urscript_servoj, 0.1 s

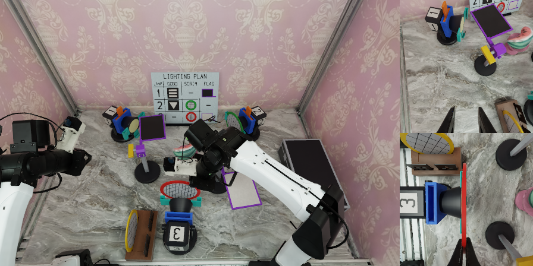R joints 45 92 91 -71 -15 -39, 213 -29 216, 1 37 -93, 100 -5 -1, 4. L joints 7 62 75 -65 14 17, 269 294 283, 63 -17 -76, -26 -96 0, 27. Camera -127 -39 879, 63 -1 -77, -1 -100 1
servoj([0.7893, 1.6053, 1.5875, -1.2440, -0.2595, -0.6836]) # right
rq_move(245) # right
servoj([0.1242, 1.0766, 1.3090, -1.1316, 0.2431, 0.2981]) # left
rq_move(183) # left

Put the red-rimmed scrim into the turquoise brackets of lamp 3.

servoj([0.8008, 1.5711, 1.5333, -1.2009, -0.2569, -0.6727]) # right
rq_move(255) # right
rq_move(184) # left
